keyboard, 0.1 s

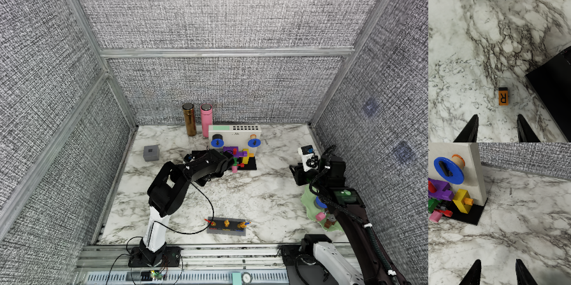R 336 671 412, -21 57 79, 97 0 25, 36. L -99 808 448, -58 75 30, 49 3 87, 41. Camera 887, 0 78 63, 100 1 0

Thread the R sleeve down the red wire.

L> a1 f3 w1
